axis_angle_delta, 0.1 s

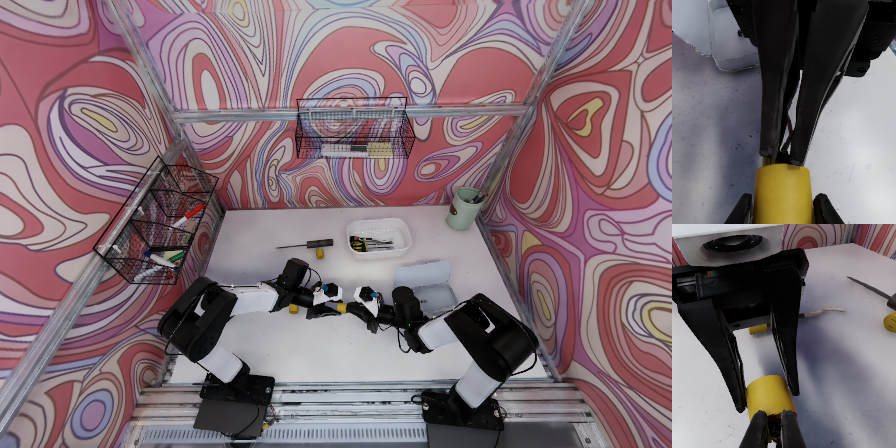R 229 0 91, 25 92 -29, 96 -27 -1, 7. L 232 41 79, 2 -87 -49, -100 1 -5, 30. Camera -134 -10 897, 65 8 -75, 9 -100 -3

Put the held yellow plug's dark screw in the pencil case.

right position: -0.9 -0.1 -0.4; rotation: -0.01 0.09 1.00 11.0; gripper: 0.2
left position: -0.6 0.0 -0.3; rotation: -0.04 0.24 -0.97 10.3; gripper: 0.0
